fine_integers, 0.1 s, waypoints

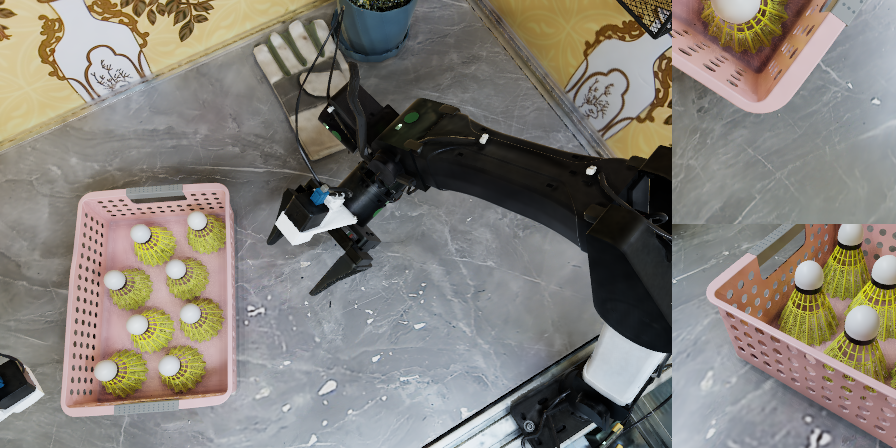R 322 -42 140, -19 89 -42, 98 19 -3, 81. L 294 327 171, -1 -20 -98, -98 -19 5, 59. Camera 159 -3 745, 28 -16 -95, -49 -87 0
32181,-4239,13954,-13541,-16101,-8307,8121,29382,32662,17086,22954,-18888,1810,5903

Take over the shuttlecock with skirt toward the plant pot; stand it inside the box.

32176,-4188,13933,-13492,-16154,-8253,8198,29138,32648,18331,23106,-19261,1914,5966
